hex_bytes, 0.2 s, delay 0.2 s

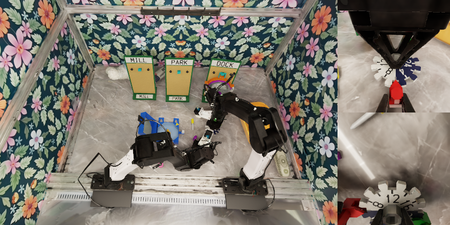R 229 936 469, 0 100 -1, 50 0 86, 21. L 198 943 411, 45 31 84, 88 0 -48, 15. Camera 990, 0 86 51, 100 0 0

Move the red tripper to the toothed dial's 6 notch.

7FE8038007FB7FD806E3C7FF8037FC800800800DD9
